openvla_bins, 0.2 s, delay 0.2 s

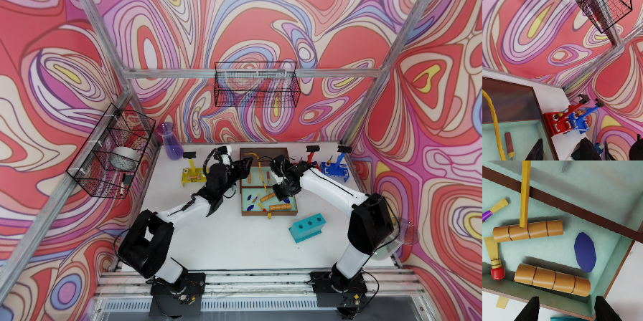R 184 149 874, 1 43 90, 92 -35 16, 45. L 27 -1 813, 61 -57 55, 57 -16 -80, 27. Camera 885, -1 -64 -77

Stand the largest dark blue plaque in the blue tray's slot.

132 125 136 115 128 122 126 128 128 128 128 128 128 75
